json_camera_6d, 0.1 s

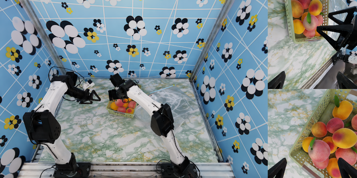R -111 51 908, -30 25 92, 93 -12 33, 91. L -245 74 822, 67 43 60, 73 -25 -64, 92. Camera 904, 0 -63 -77
{"right": {"position": [-0.111, 0.051, 0.908], "rotation": [-0.196, -0.961, 0.193, 0.934, -0.123, 0.335], "gripper": 0.091}, "left": {"position": [-0.245, 0.074, 0.822], "rotation": [0.125, -0.867, 0.482, 0.728, -0.249, -0.638], "gripper": 0.092}}

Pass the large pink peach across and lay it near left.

{"right": {"position": [-0.095, 0.077, 0.927], "rotation": [-0.156, -0.934, 0.322, 0.976, -0.096, 0.195], "gripper": 0.092}, "left": {"position": [-0.245, 0.074, 0.822], "rotation": [0.125, -0.868, 0.481, 0.728, -0.249, -0.639], "gripper": 0.092}}
